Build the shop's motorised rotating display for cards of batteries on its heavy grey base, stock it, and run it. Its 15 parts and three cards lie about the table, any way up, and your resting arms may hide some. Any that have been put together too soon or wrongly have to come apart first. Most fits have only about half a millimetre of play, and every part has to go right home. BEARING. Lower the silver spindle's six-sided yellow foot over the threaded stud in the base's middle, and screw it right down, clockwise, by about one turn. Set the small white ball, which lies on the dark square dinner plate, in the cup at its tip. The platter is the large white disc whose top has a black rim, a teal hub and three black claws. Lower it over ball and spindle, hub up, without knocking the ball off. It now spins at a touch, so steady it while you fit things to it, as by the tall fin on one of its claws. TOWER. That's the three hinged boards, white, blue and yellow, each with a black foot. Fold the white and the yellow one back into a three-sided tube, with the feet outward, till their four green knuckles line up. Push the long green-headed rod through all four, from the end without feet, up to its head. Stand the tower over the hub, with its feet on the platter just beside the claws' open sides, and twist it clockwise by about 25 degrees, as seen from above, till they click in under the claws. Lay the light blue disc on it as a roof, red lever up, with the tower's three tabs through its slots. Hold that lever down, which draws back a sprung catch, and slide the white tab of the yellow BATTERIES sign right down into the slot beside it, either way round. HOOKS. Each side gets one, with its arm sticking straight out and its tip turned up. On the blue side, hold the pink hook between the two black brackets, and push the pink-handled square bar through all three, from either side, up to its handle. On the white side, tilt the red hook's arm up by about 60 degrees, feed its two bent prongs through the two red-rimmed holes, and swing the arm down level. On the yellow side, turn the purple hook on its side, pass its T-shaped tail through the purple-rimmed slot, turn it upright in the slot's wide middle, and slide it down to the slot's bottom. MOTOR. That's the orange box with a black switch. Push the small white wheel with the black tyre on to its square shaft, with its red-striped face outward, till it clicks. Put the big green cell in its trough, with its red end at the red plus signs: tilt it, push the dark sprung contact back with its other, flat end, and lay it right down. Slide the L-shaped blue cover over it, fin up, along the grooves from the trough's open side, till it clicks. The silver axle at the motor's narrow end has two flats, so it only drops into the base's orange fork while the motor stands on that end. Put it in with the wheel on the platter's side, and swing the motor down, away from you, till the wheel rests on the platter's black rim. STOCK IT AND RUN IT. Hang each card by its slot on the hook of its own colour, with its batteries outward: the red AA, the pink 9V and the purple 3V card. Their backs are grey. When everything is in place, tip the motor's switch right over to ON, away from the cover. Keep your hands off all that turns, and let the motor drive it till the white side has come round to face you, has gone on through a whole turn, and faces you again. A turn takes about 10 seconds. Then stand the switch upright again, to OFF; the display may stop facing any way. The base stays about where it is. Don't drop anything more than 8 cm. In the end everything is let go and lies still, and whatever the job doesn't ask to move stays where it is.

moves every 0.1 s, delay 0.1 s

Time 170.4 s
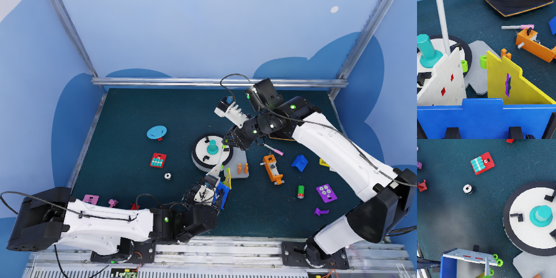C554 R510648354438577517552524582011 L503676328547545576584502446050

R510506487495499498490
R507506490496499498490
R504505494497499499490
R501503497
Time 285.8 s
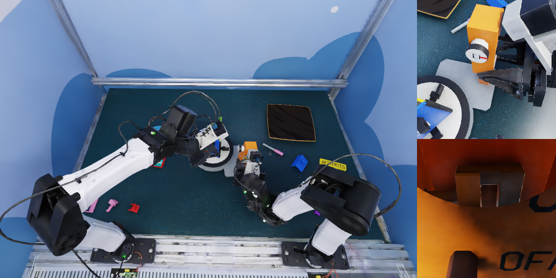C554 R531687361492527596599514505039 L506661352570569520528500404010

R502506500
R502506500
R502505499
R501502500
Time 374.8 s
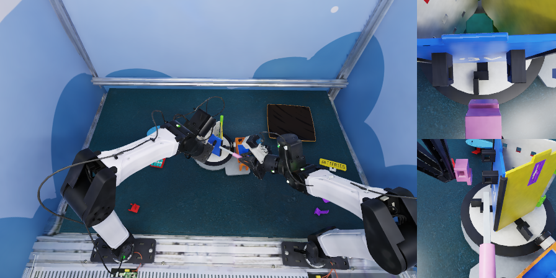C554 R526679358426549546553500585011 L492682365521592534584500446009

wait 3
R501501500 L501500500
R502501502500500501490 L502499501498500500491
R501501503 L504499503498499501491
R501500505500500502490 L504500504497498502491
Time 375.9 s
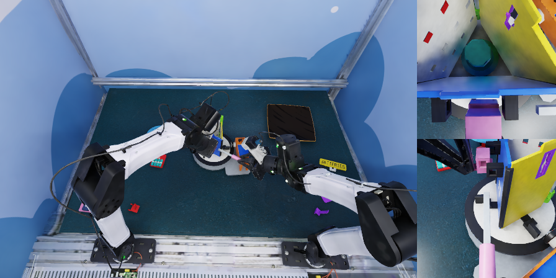C554 R525682357424549542551504586011 L496681369521592534585500448009

R499491508504500503490 L496503501498498503491
R500491507504501503490 L497503500498499502491
R501492507503501502490 L498503501498499502491
R501493506503501502490 L499503500
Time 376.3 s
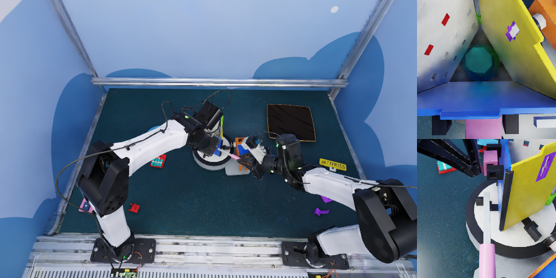C554 R525681358423548542550505587011 L497681371519592533586501448009

R501493506 L500503499
R501494505 L499503498
R500496504 L499502498
R500497503 L499502498
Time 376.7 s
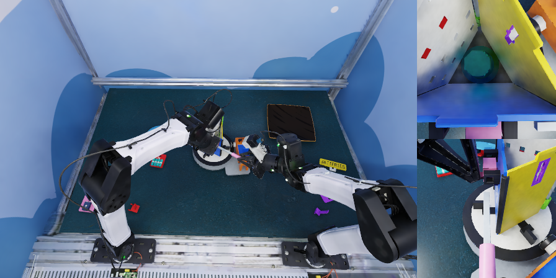C554 R525680359423546543551504586011 L498681371519593533586501449009

R500498502 L499502498
L499502498
L499502498
L498502498
L498501499
L498501499
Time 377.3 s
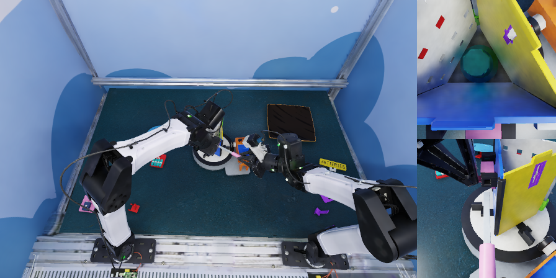C554 R525680359423545544551503586011 L498681371518593532586501449009

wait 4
R499500499
R497500498
R496499499499500499490
R496499501
R496499501
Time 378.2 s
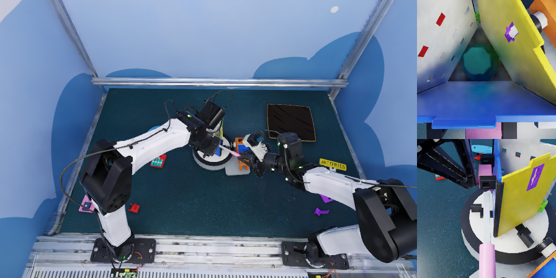C554 R525679360422545544551503586011 L498682371518593532586501449009

R496501500
R497503499498501498490
R498504500498501498490
R499504500498501498490
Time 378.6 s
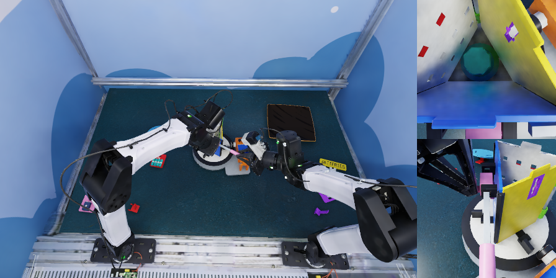C554 R524678360422544544550503587011 L498682371518593532586501449009

R500505499498502497490
R500505499498502498490
R501504499499502498490
R501503500
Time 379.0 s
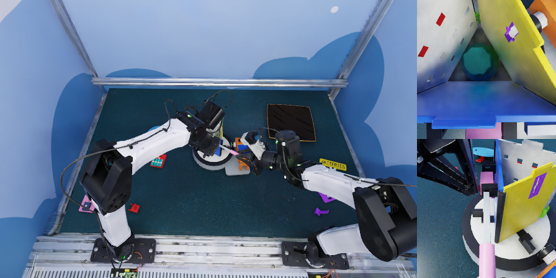C554 R523678360422545543550504586011 L498682371518593532586501449009

R501502500
hold
hold
hold
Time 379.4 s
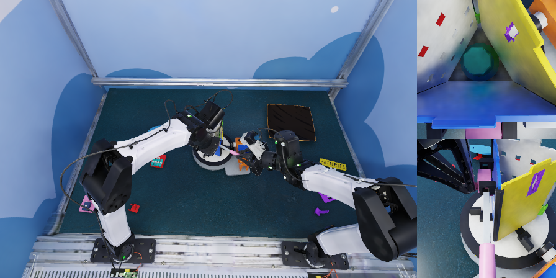C554 R523679361423547544552503586011 L498682371518593532586501449009

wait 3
R500500498
R499500499500499500490
R499499499
R499499500
R498499500
R498498500
R498498501
R498498501
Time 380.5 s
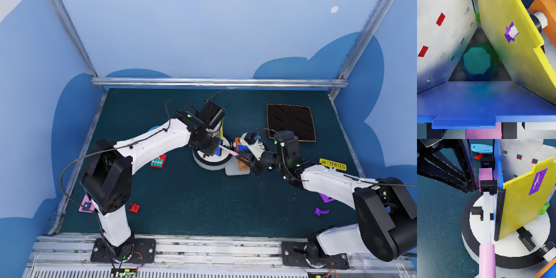C554 R523679360423547544551504586011 L498682371518593532586501449009

R498498501
R499498502
R499498502
R499498502
R500499502
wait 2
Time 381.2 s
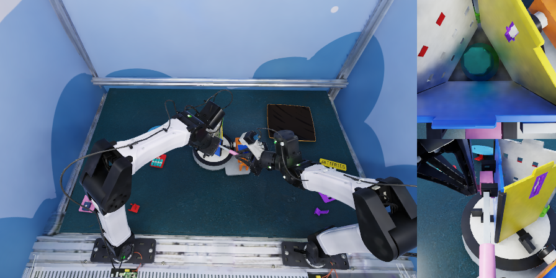C554 R523678361423547544551503586011 L498682371518593532586501449009

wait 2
R500501501
hold
R499501501
R498500501
R498500501
